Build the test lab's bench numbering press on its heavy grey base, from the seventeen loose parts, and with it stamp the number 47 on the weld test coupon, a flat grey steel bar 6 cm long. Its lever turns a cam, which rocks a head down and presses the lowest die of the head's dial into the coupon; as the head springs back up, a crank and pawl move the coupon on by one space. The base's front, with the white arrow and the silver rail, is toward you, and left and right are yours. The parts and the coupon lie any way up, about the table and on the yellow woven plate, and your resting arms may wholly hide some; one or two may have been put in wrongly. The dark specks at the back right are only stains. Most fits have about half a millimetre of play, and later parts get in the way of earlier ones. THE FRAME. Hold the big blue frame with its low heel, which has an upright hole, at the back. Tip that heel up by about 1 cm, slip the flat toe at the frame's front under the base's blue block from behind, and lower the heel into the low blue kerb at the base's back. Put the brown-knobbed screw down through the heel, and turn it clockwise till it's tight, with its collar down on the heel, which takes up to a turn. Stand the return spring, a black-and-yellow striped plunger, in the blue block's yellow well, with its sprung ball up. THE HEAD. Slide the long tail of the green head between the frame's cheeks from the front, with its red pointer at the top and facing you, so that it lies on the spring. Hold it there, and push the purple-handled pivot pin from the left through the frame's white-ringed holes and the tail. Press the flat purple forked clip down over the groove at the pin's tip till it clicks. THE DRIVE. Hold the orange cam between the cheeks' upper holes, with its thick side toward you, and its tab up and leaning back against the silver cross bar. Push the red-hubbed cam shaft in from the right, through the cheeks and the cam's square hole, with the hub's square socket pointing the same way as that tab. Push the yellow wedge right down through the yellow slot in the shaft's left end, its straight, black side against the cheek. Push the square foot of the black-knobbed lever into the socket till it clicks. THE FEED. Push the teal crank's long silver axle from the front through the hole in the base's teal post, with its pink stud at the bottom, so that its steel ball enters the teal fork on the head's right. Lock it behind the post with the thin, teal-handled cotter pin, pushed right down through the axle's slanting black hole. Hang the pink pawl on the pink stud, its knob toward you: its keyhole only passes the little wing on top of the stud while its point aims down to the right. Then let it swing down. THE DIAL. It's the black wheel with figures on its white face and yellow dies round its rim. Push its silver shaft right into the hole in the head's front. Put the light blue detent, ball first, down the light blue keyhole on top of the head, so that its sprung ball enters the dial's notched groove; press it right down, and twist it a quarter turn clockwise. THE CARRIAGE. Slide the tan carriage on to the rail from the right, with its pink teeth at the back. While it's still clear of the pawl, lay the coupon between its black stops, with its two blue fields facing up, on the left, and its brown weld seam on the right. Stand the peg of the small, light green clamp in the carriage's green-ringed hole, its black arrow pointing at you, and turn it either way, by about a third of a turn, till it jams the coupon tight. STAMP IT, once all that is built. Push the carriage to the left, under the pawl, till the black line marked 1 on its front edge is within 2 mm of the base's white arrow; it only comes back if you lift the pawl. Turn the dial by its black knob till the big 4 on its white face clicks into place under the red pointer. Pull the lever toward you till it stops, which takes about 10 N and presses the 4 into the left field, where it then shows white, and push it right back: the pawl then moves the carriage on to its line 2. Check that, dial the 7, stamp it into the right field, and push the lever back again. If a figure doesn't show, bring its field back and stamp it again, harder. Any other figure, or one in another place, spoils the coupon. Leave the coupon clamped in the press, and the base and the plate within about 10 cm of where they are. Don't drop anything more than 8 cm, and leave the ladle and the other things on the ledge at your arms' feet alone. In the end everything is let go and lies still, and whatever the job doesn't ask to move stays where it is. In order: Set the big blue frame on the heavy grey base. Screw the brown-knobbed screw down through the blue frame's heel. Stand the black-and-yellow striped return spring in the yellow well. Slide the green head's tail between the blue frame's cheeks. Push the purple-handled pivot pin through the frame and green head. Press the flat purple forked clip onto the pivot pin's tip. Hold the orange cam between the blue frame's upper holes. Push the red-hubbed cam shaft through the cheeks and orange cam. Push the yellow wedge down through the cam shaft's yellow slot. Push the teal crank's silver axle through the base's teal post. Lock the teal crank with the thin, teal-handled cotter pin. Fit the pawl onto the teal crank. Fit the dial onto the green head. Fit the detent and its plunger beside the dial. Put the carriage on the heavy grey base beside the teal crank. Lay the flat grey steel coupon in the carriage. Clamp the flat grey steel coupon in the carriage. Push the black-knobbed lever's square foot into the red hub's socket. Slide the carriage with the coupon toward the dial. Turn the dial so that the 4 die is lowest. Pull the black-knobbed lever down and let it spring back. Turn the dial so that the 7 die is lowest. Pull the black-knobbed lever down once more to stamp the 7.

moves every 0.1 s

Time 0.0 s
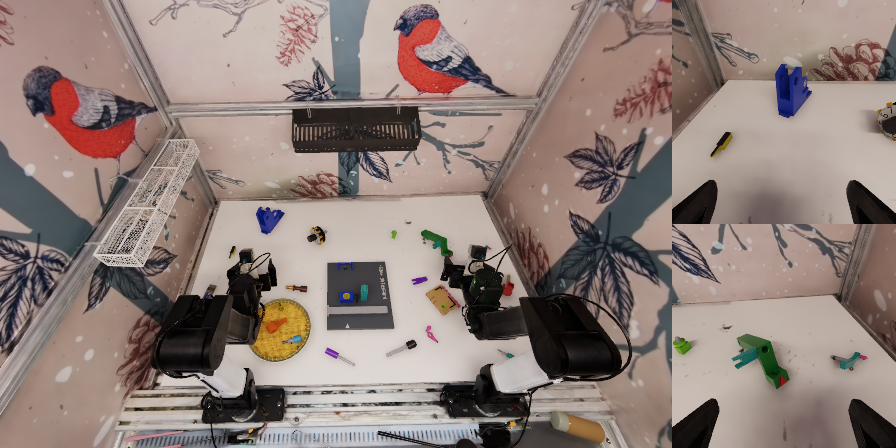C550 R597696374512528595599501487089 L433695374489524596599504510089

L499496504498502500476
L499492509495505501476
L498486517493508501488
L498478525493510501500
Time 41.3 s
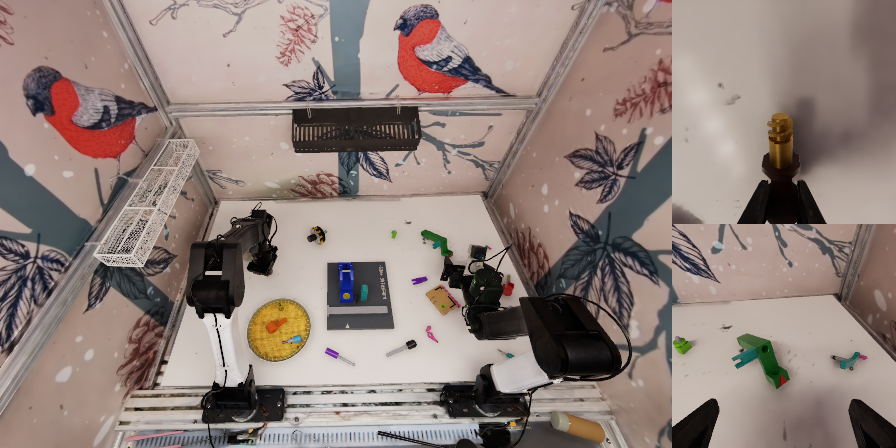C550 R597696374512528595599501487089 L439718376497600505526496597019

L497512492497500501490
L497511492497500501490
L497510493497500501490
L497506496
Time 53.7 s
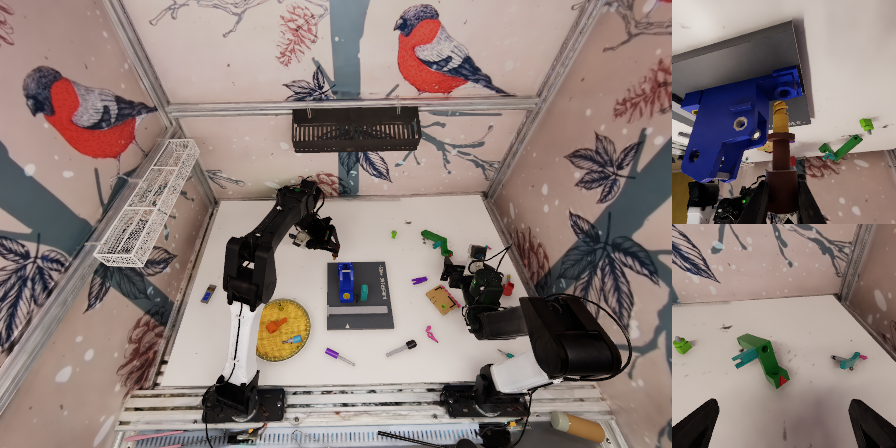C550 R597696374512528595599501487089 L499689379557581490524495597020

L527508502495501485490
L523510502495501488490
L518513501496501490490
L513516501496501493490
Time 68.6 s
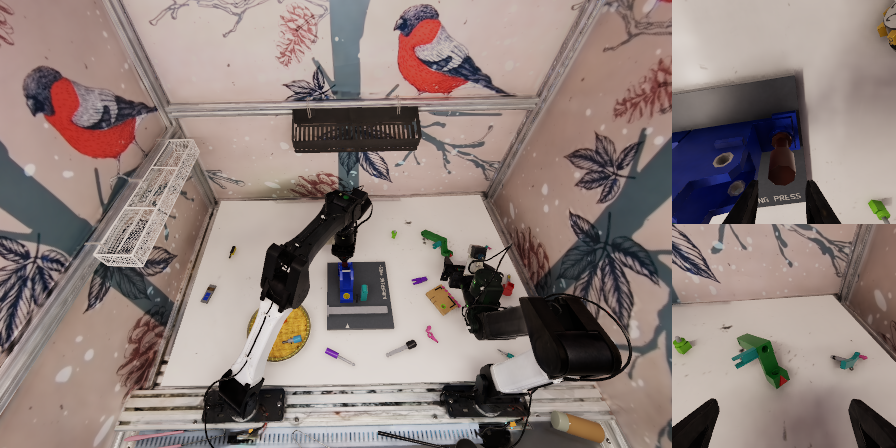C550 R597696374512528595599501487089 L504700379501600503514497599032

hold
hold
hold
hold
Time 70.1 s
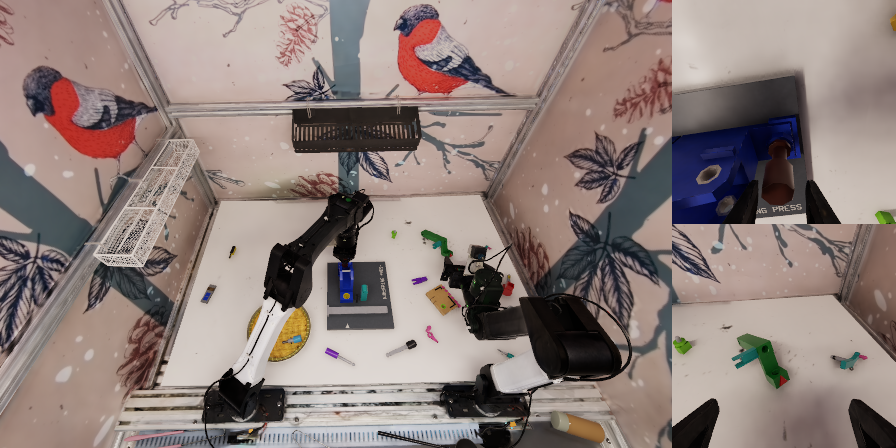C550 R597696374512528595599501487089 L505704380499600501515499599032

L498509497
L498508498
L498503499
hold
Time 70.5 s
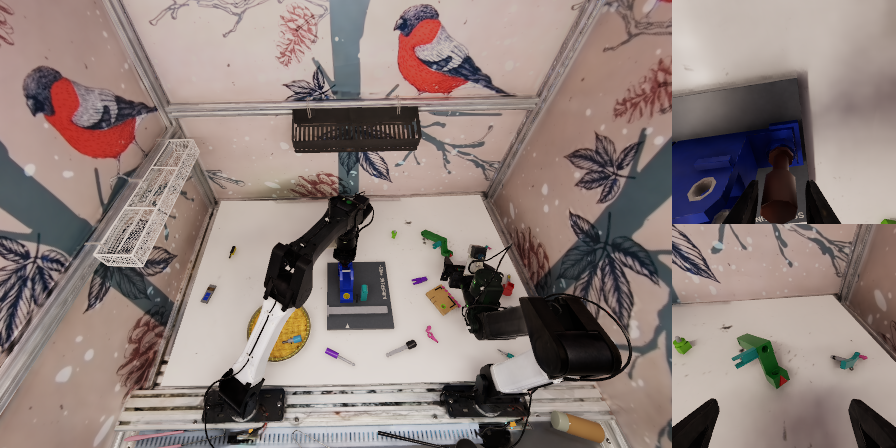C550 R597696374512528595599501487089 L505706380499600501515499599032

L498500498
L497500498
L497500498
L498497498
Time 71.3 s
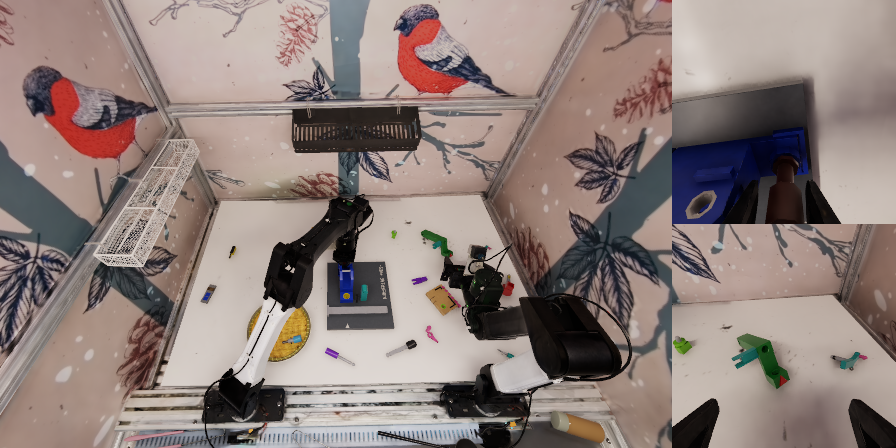C550 R597696374512528595599501487089 L505708379498600499515501599032

L501493501
L500493501
L500493501
L500495501
hold
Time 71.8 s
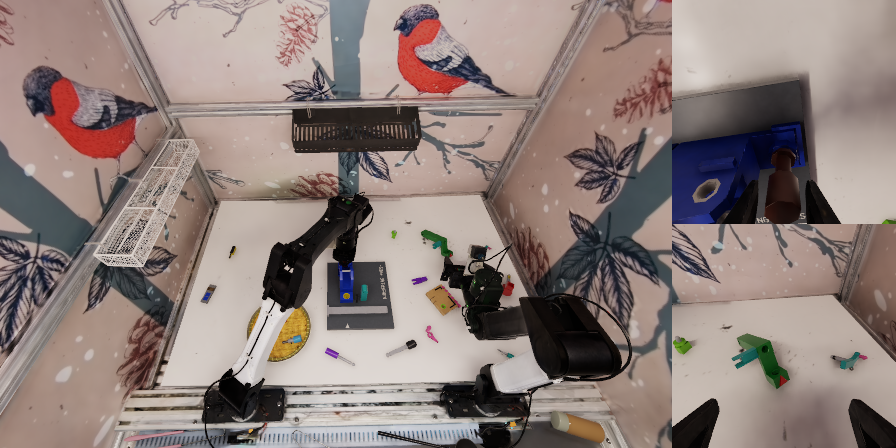C550 R597696374512528595599501487089 L505706379499600501515499599032

hold
hold
L500501500499500500495
L500501500499500500495
L500501500499500500493
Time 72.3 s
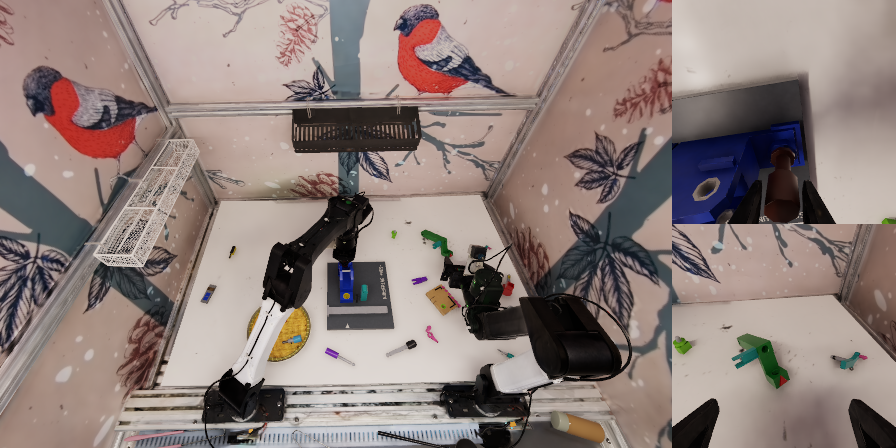C550 R597696374512528595599501487089 L505706379499600501515499599028

L500502499499500500493
L500503499499500500493
L500503499499500500493
L500503499499500500493
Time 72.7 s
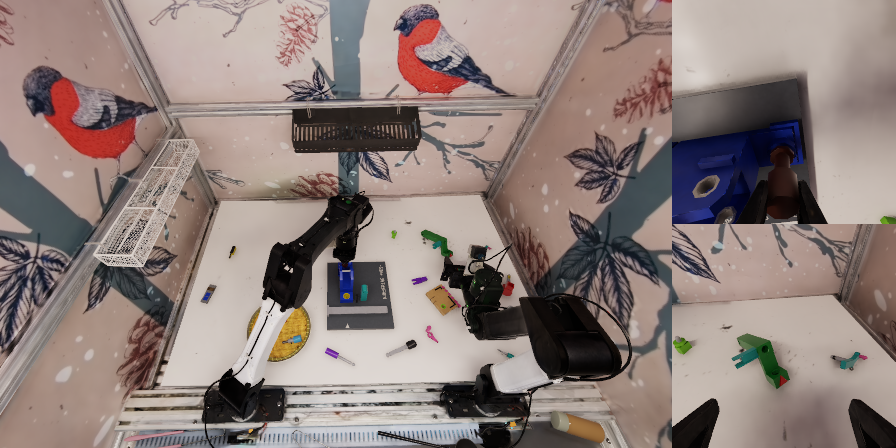C550 R597696374512528595599501487089 L505705380499600501515499599021

L500503499499500500495
L500503498499500500495
L500503498499500500506
L500503499
L500503499
L500503499
L500503498
L500503499
L500503499
L500503499
L500503499
L500503499
L500503499
L500503499
L500503499500515501500
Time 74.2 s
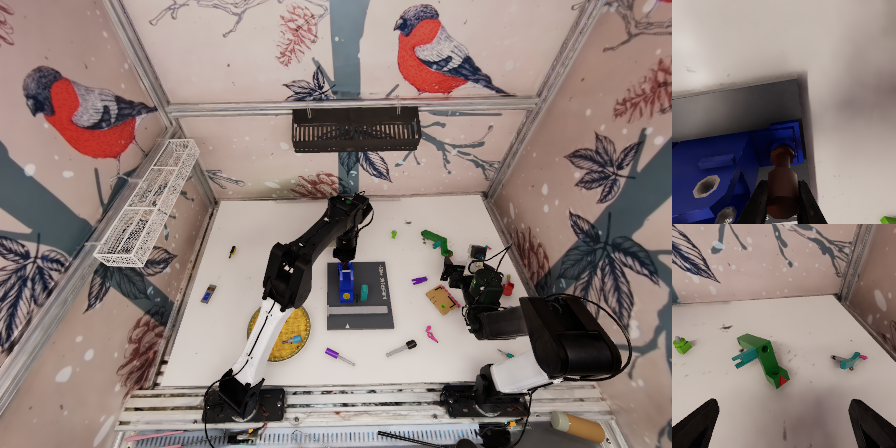C550 R597696374512528595599501487089 L505705380499600501515499599020

L500502499500530501500
L499502499500542501500
L499501500500548501500
L499501499500551502500
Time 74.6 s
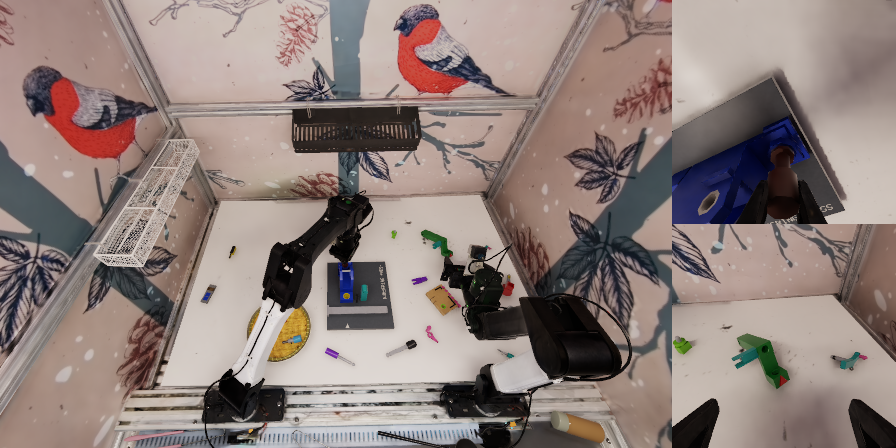C550 R597696374512528595599501487089 L505706379499600502551499586020

L499501499500553502500
L499501499499554502500
L499501499500554502500
L499501499500555502500
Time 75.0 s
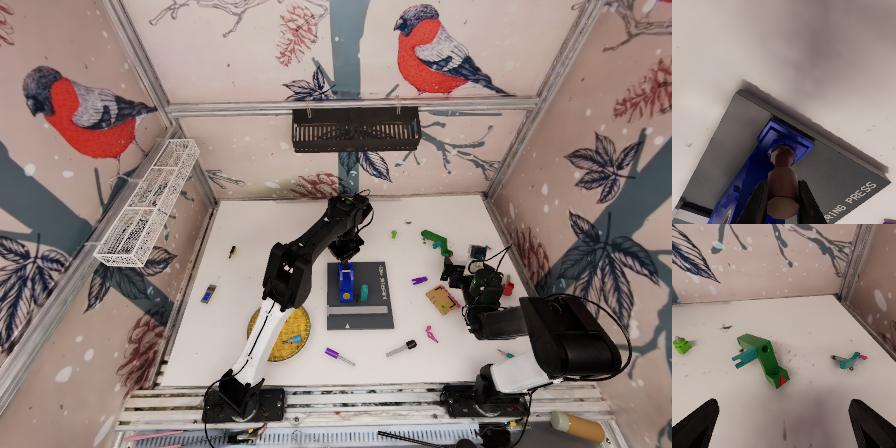C550 R597696374512528595599501487089 L504706379500600502587499550020

L498503499500555502500
L498503499500555502500
L498502499500555502500
L498502500500555502500
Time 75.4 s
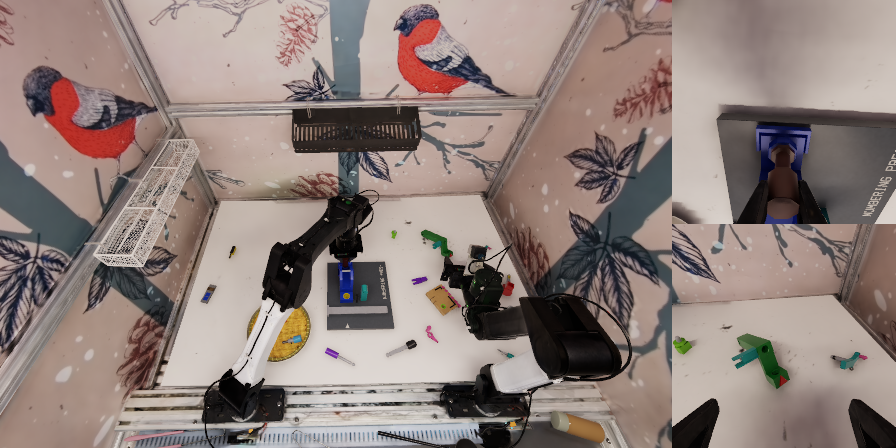C550 R597696374512528595599501487089 L504706379501600501600499501020

L498501501500555502500
L499501502501556502500
L500500500500500500500
L500500500500500500500
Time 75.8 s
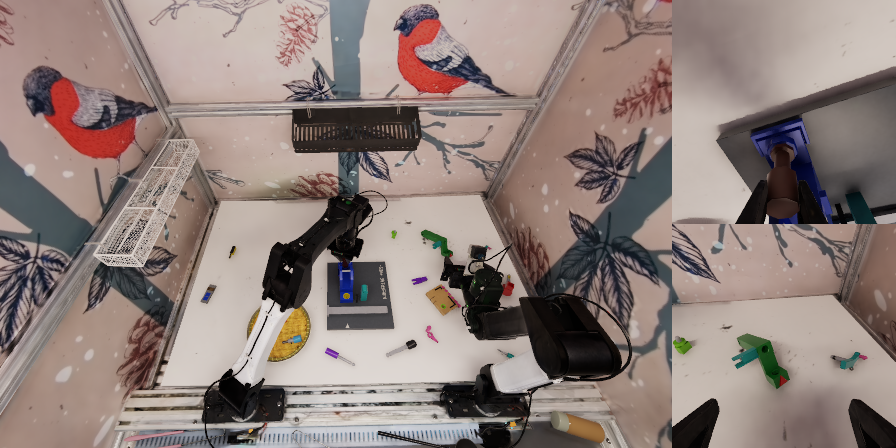C550 R597696374512528595599501487089 L504706379501600501595499469021

L499500500500495500500
hold
hold
L499500500500503501490
L499500500500507501490
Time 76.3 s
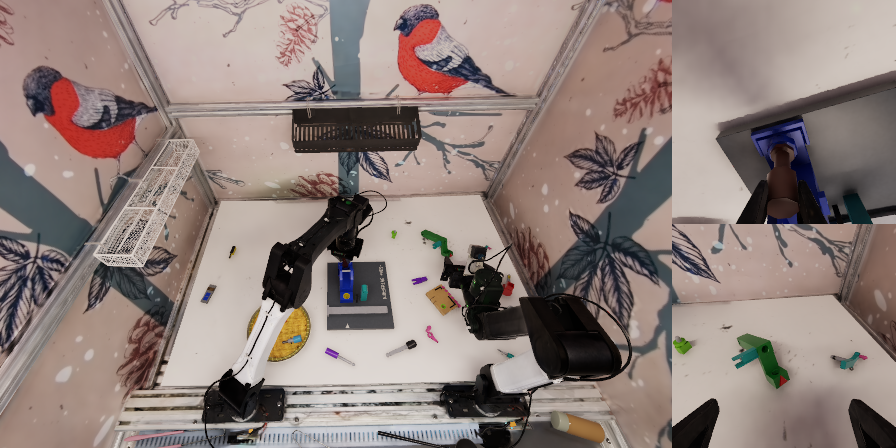C550 R597696374512528595599501487089 L504706379501600501595499470020

L499500501501510501490
L499500501501514501490
L499500501501518501490
L499500501501520501490
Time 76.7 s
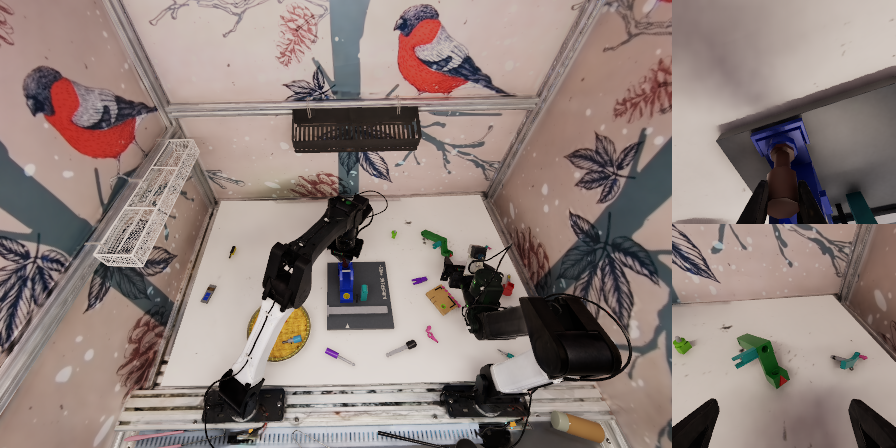C550 R597696374512528595599501487089 L504706379501600501594499466020

L499500501501522500490
L500500500500500500490
L500500500500500500490
hold
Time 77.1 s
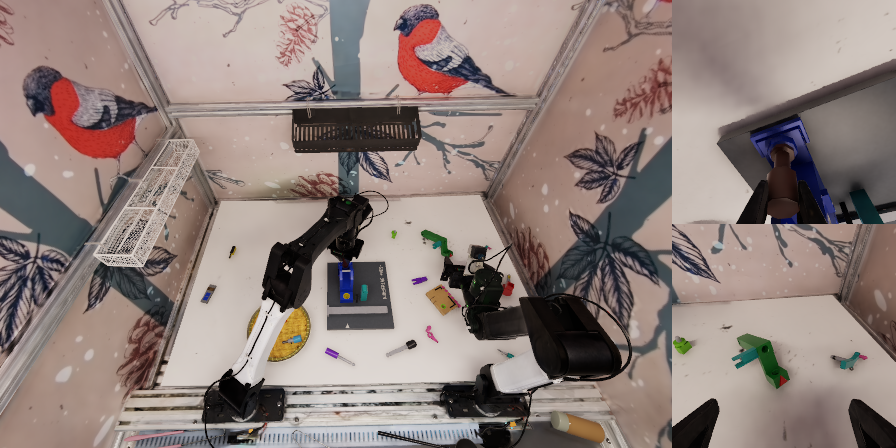C550 R597696374512528595599501487089 L504706379501600501593499462020

hold
L500500500500500500514
L500500500500500500512
L500500500500500500509
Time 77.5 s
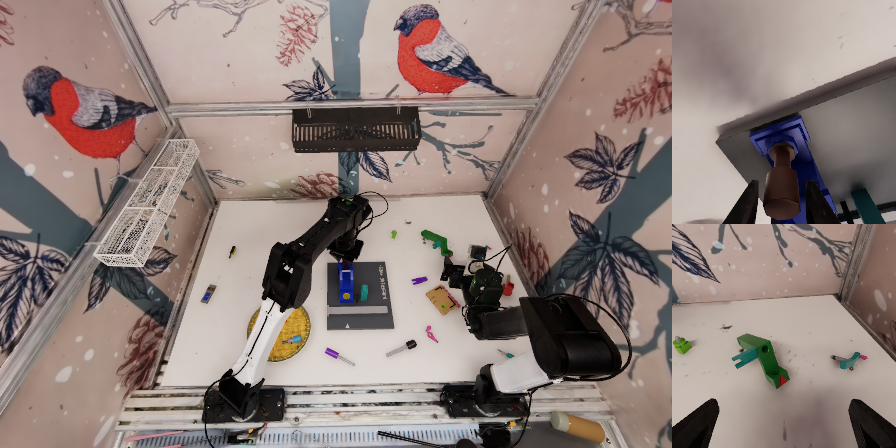C550 R597696374512528595599501487089 L503706378501600500593499462032

L501498502
L501498502
L501498502
L501490502
L501483502
L501476502
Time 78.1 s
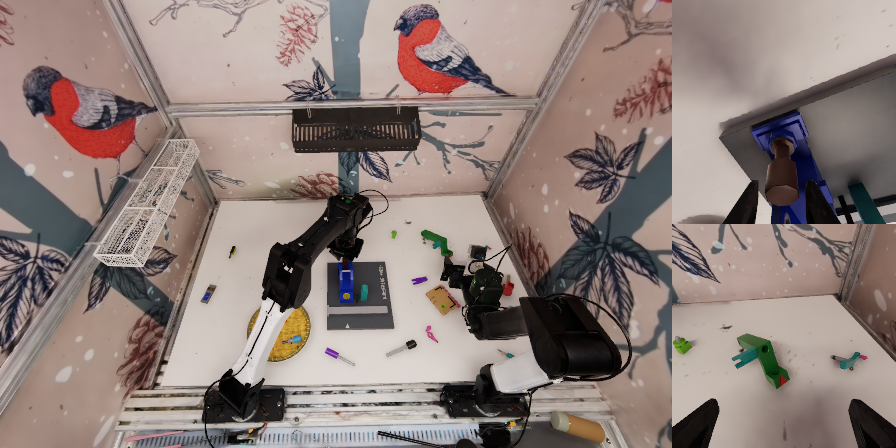C550 R597696374512528595599501487089 L504703379501600501593499462032

L501476502
L487480498501497501508
L475483494501494501508
L464482489502492501505
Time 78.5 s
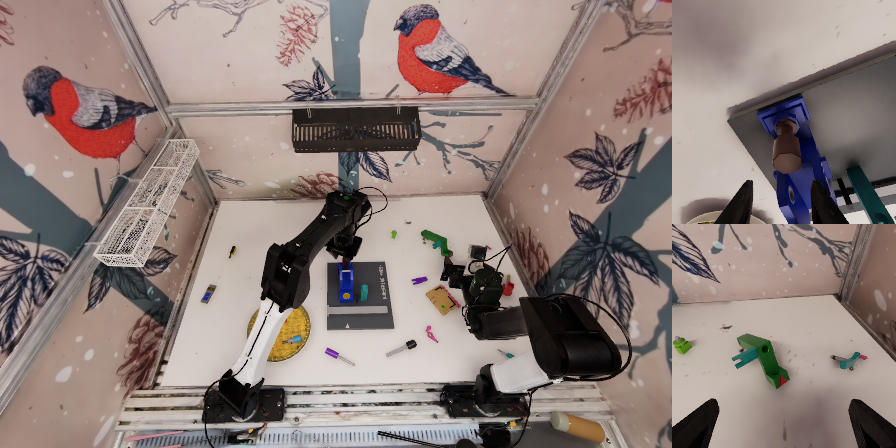C550 R597696374512528595599501487089 L500701375499600497593500463039

L461466496509489497500
L463459499514488494500
L462463496515488495500
L475475501513491496500
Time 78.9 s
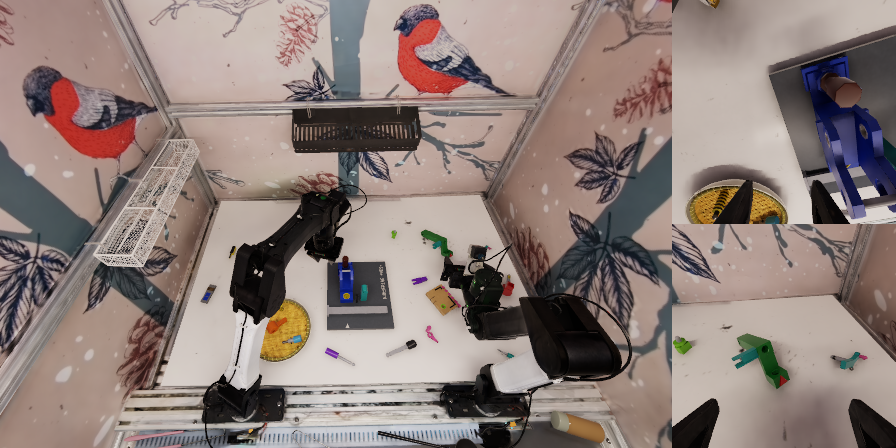C550 R597696374512528595599501487089 L487692369501600501596499473040

L476485499512492497500
L475490496512492498500
L475491494510492499500
L473487494512491498500
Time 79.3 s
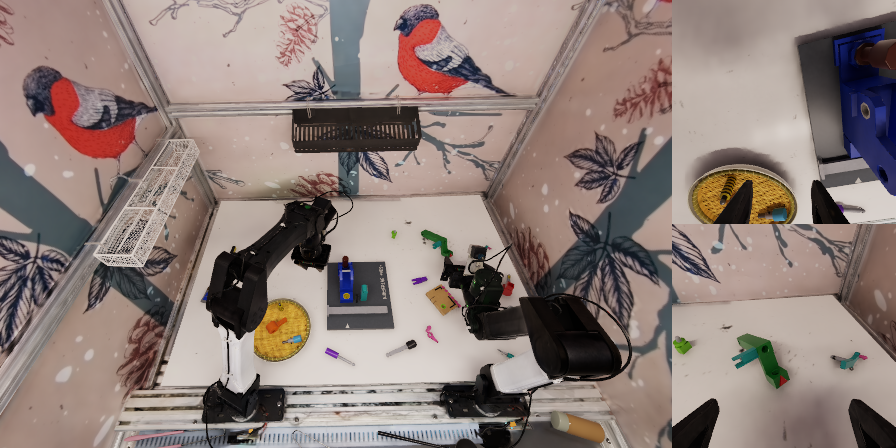C550 R597696374512528595599501487089 L479692364502600504598499479040

L473488494514491497500
L474492492512492498500
L474494490512491499500
L475497491513491499500
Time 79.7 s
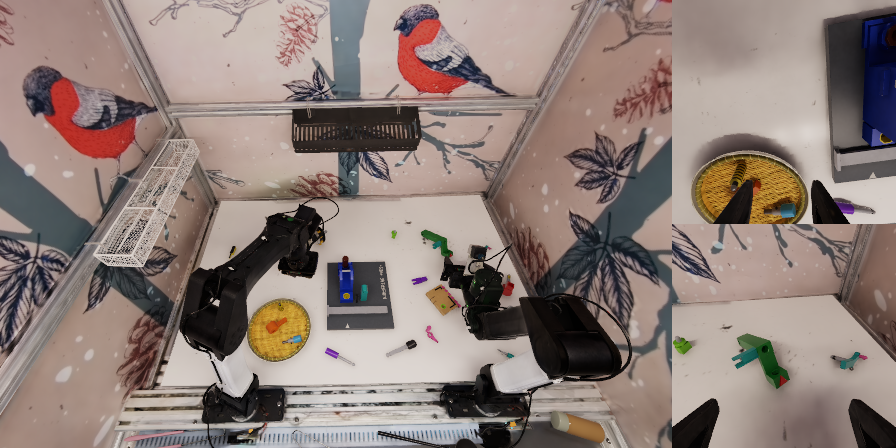C550 R597696374512528595599501487089 L471693356503599510599499486040

L475501489512492499500
L474502488512491499500
L476504489513491499500
L477505488512491499500
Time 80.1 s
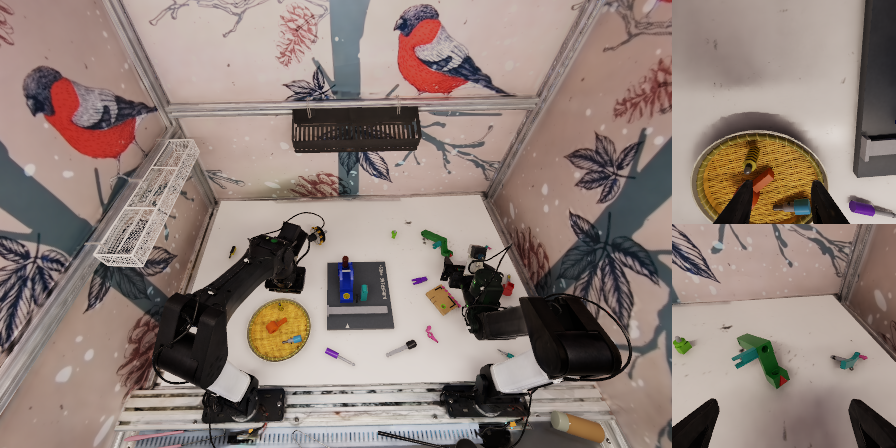C550 R597696374512528595599501487089 L462696347502599514600499493040

L484501497510493499500
L488500502510494499500
L489502503510495499500
L488504498509495500500
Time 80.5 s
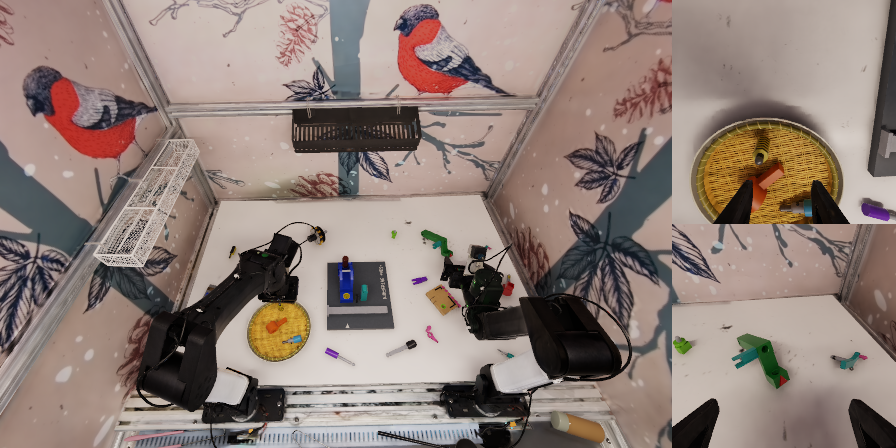C550 R597696374512528595599501487089 L459699342502598517600498496040

L489501499509495500500
L491499504509495500500
L492499505508495500500
L492499505507495500500
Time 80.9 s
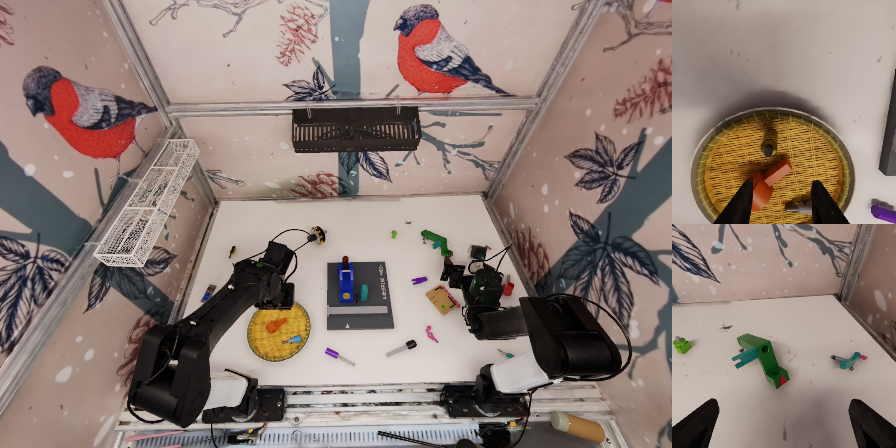C550 R597696374512528595599501487089 L456701339502598520600498499040

L492499505507496500500
L492499504507496501500
L493499504507496501500
L495497506507497501500
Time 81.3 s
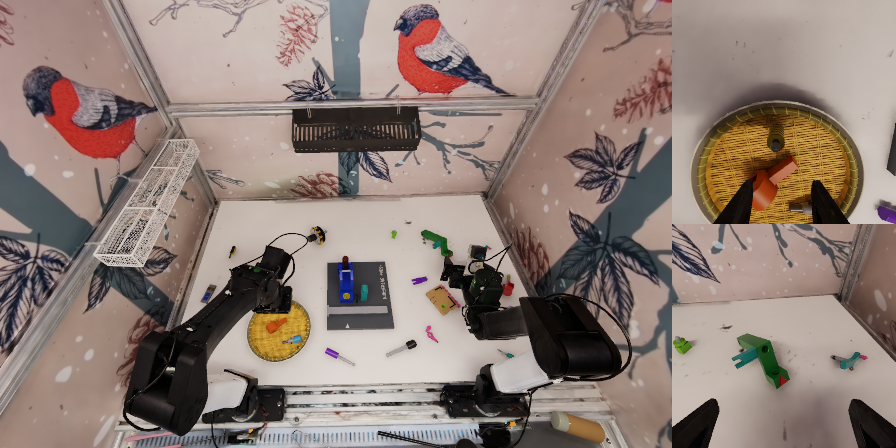C550 R597696374512528595599501487089 L455702337502598520600498500040

L496496508507497500500
L497495510507497500500
L497495510506497500500
L497495509506498501500
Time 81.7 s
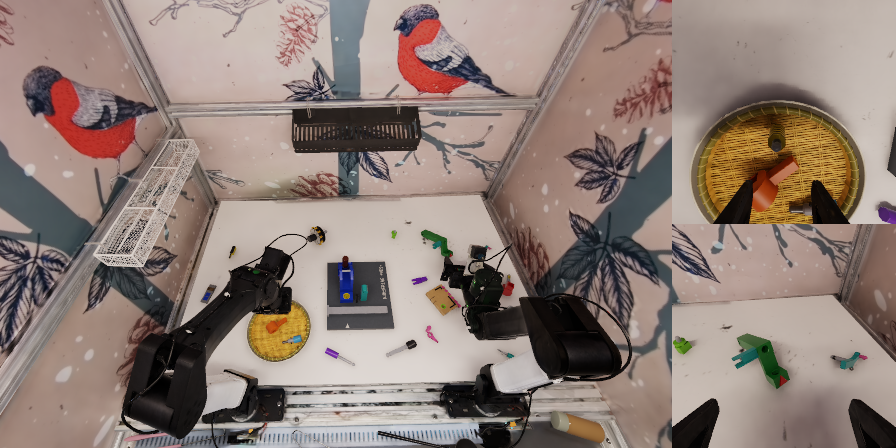C550 R597696374512528595599501487089 L455702337502598521600498501040

L497495509506498501500
L498496508505498501500
L498498506503498500500
L499499503
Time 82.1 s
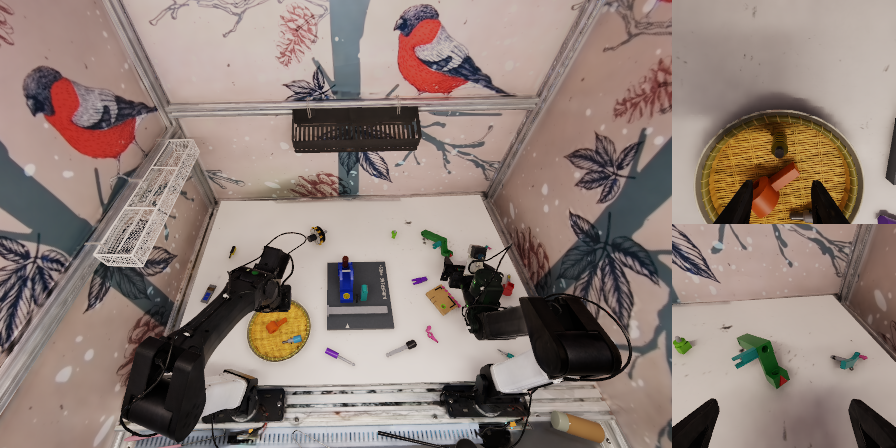C550 R597696374512528595599501487089 L454701340501597526600498502040

hold
hold
hold
L500506501
L500511503
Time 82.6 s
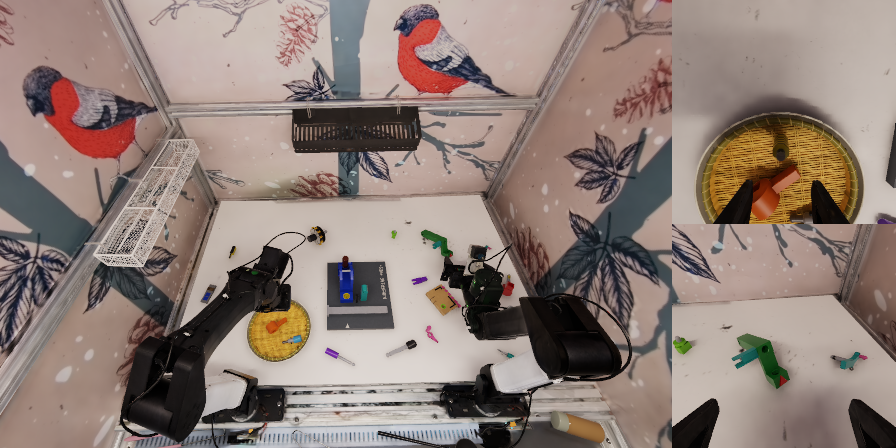C550 R597696374512528595599501487089 L454702340501596527600498503040

L499517505
L499519507499501501500
L500515506
L501513505
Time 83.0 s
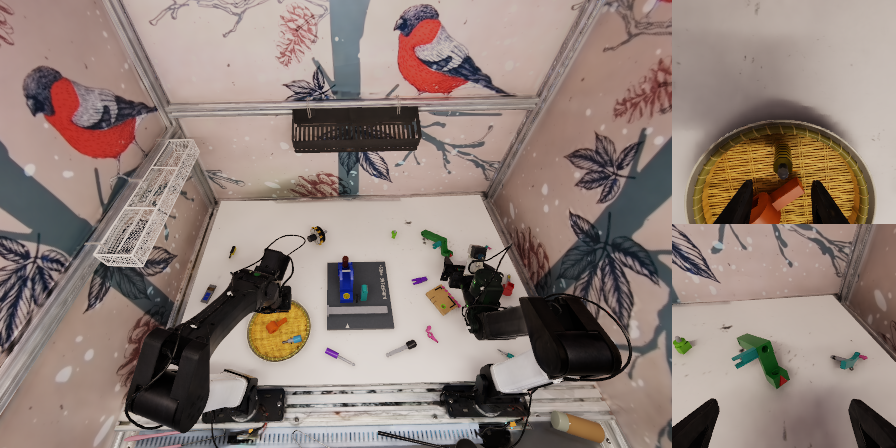C550 R597696374512528595599501487089 L454706341501596526600498504040

L501512505
L500512503
L500512502
L500512503
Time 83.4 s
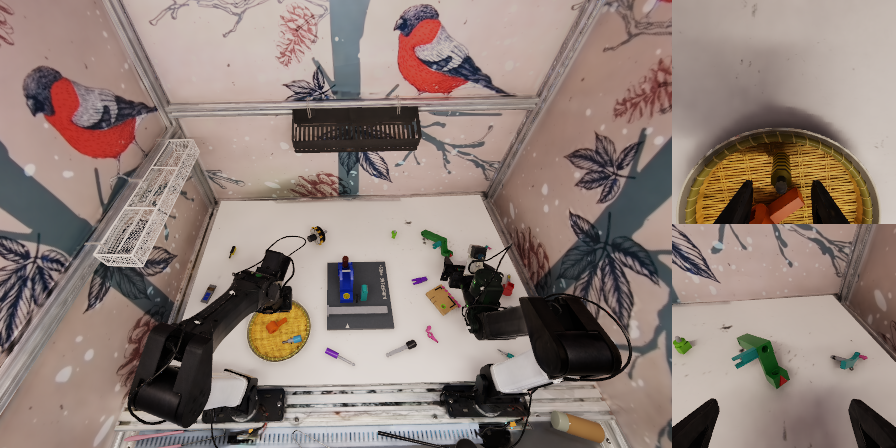C550 R597696374512528595599501487089 L454708342501596527600498504040

L500512503
L499513502
L499513502
L500511502
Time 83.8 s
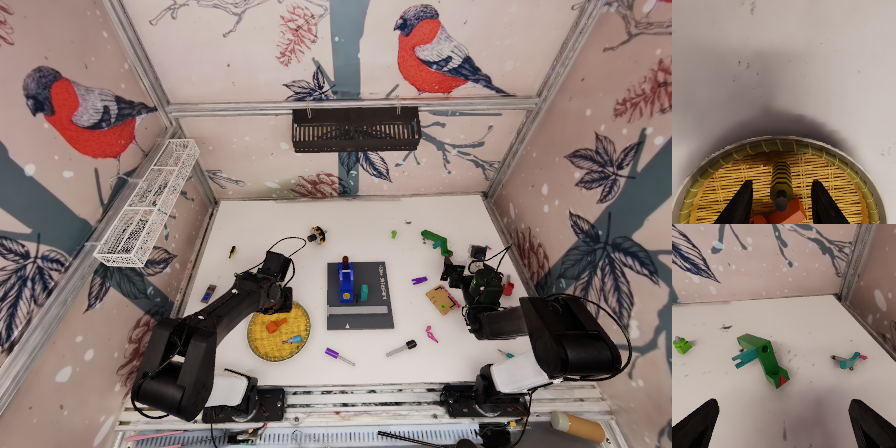C550 R597696374512528595599501487089 L454711343501596527600498505040

L500509501
L500506501
L500505500
L500506499
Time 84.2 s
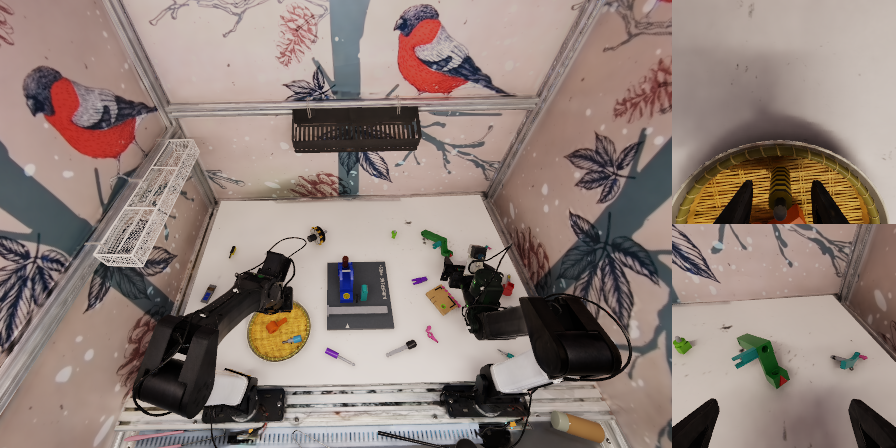C550 R597696374512528595599501487089 L454711344501596528600498504040

L499506498498502501500
L499505498
L499503499
L500501500
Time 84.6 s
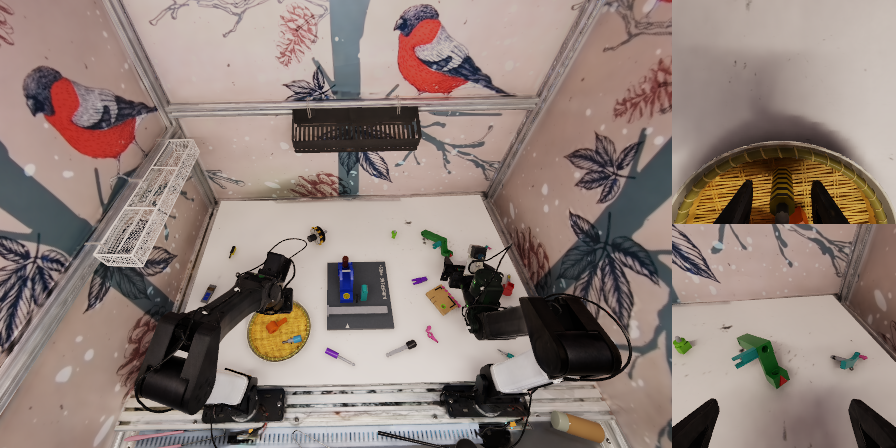C550 R597696374512528595599501487089 L454712343500596526600499503040

hold
hold
hold
L501499500500500500460
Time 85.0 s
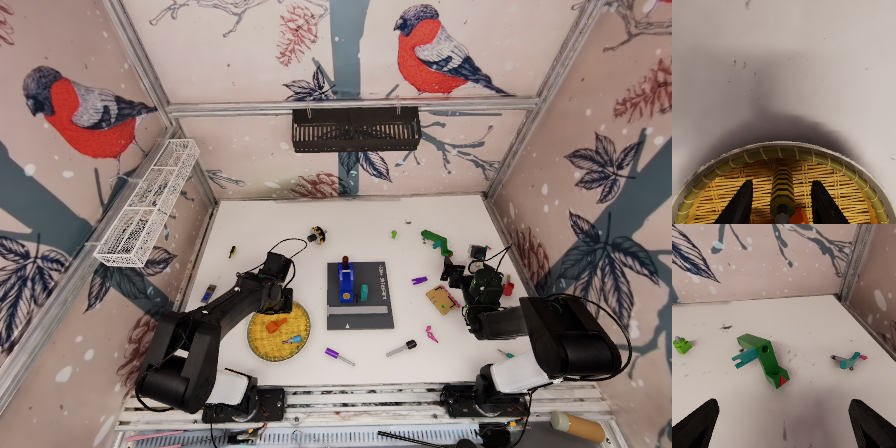C550 R597696374512528595599501487089 L454713343500597526600499503028

L501499500500500500460
L501499500500500500483
L501500499500500500485
L501500499500500500485
L501500499500500500485
L501492499
L501484499
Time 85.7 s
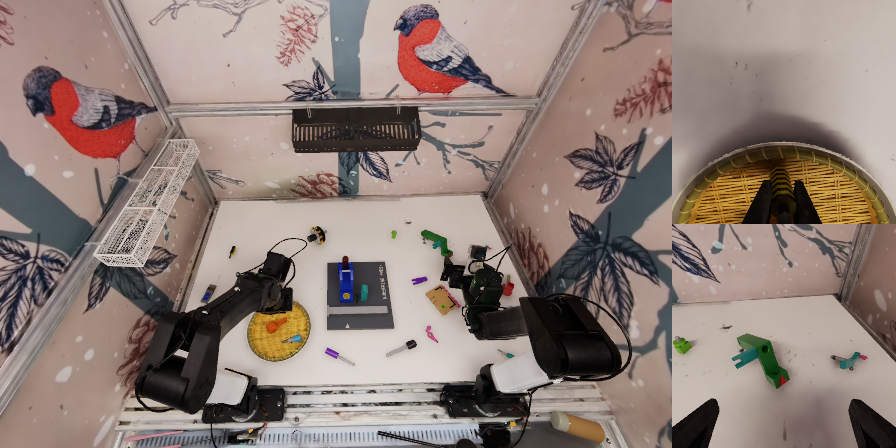C550 R597696374512528595599501487089 L453712343500597526600499503016

L501475499
L501467500
L502471501
L502481499
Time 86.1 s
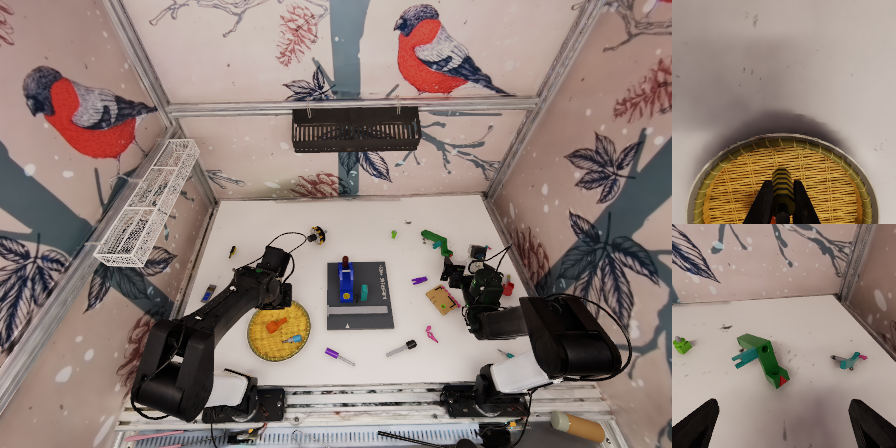C550 R597696374512528595599501487089 L453706344500596526600499503015

L501490497
L501492498
L501491501
L501491502
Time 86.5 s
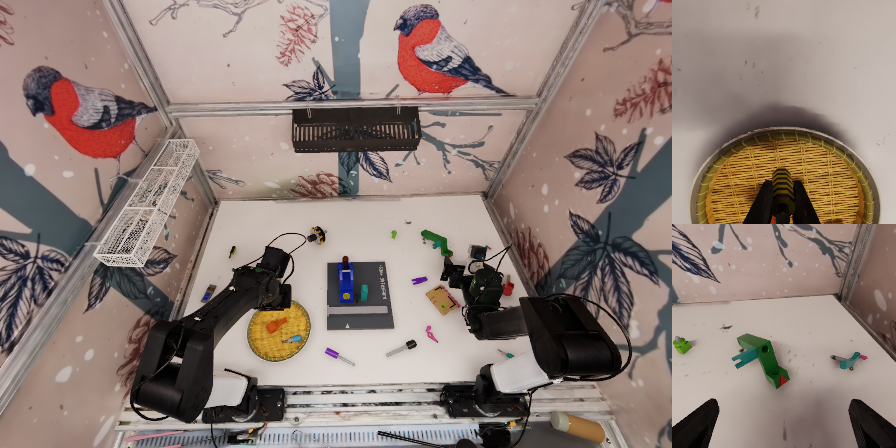C550 R597696374512528595599501487089 L453706342499597524600500503015

L501491503
L502493503
L501496501
hold
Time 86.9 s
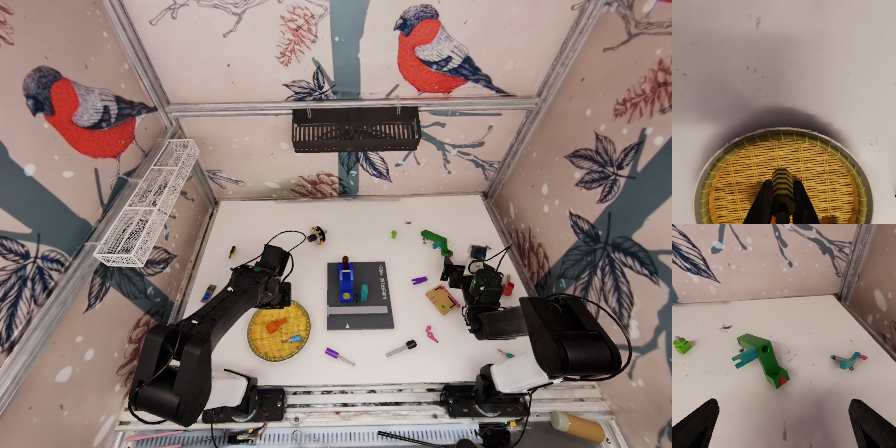C550 R597696374512528595599501487089 L453704343500597526600499503015

hold
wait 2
L515499495501502500490
L529498490502503500490
L528498490502503500490
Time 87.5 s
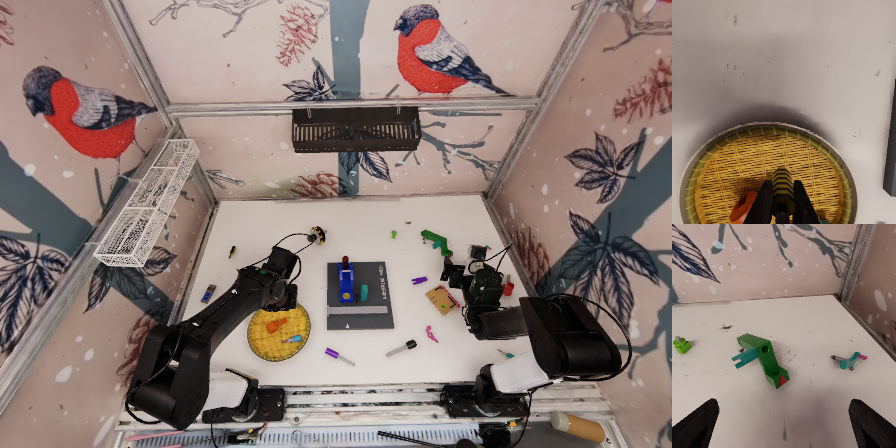C550 R597696374512528595599501487089 L460703341502596527600499497015

L528495494503502501490
L528492499504502502490
L534488502505503502490
L538489506505504501490
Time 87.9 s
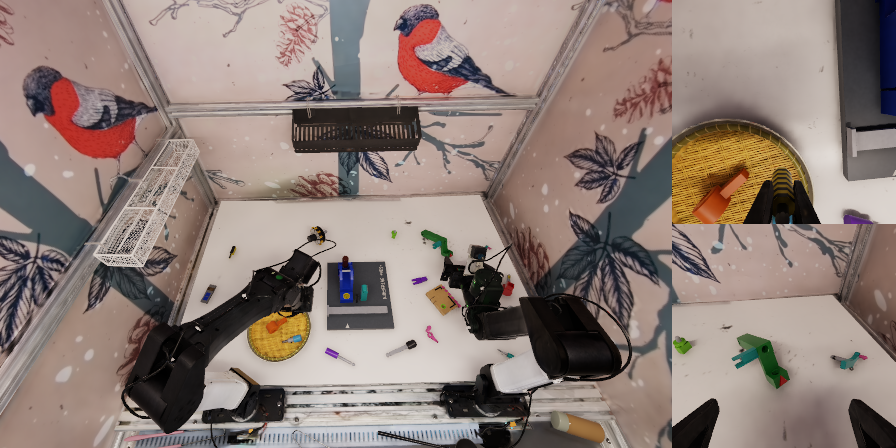C550 R597696374512528595599501487089 L471699340505595532599498490015

L536494508504503502490
L535498508503503503490
L537501511504503502490
L538502515504502501490
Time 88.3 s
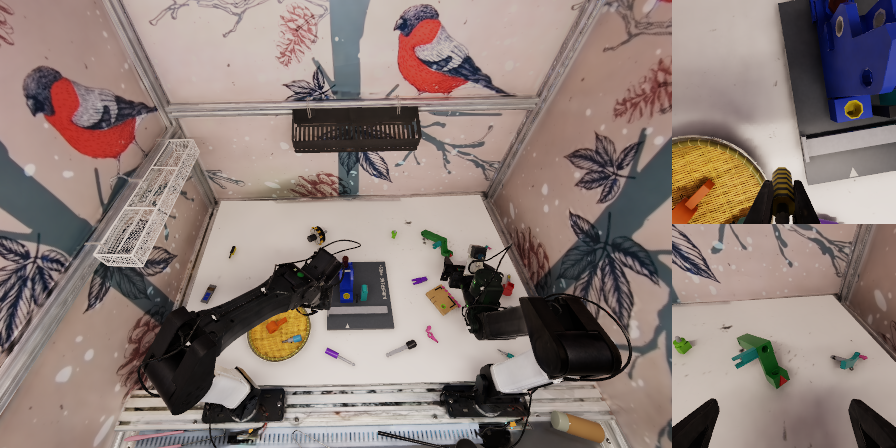C550 R597696374512528595599501487089 L484697342507593535599499483015

L538504517505502501490
L539506520506503500490
L537508521506503500490
L533509521505502499490
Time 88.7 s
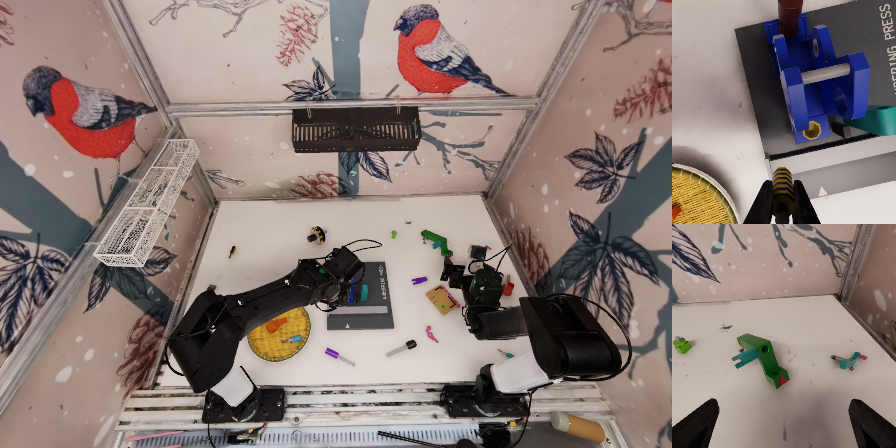C550 R597696374512528595599501487089 L496698346509592537598499478014

L524508517504501499490
L519510515504501499490
L516511513504501500490
L516512513504501500490
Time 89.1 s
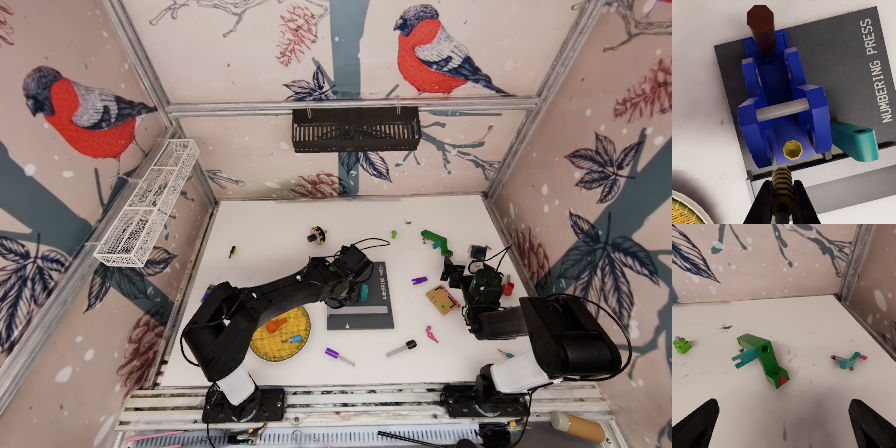C550 R597696374512528595599501487089 L502700350511591539597498476014

L513511511503501500490
L509510509
L506511507
L504514506
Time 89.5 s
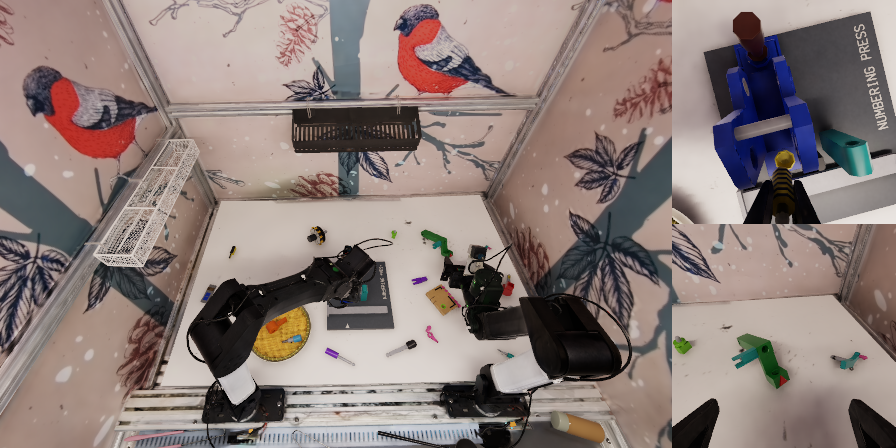C550 R597696374512528595599501487089 L504701351512591540597497476014

L503517505
L501520504
L500520502
L498519501500500503490
